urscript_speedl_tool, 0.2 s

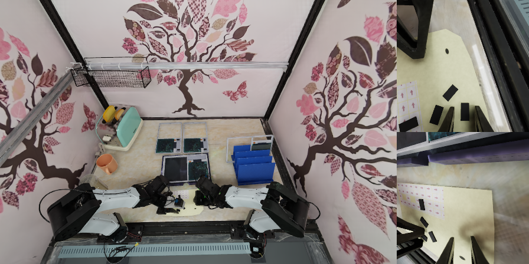R -18 871 266, -52 84 15, 86 51 9, 19. L -117 875 224, 64 75 -15, -22 -1 -98, 23. Camera 892, -1 77 64, 100 1 0

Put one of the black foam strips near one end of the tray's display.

speedl(in_tool([0.000, 0.000, 0.000, 0.00, 0.00, 0.00]), a=5) # right
rq_move(205) # right
speedl(in_tool([0.000, 0.000, 0.000, 0.00, 0.00, 0.00]), a=5) # left
rq_move(191) # left
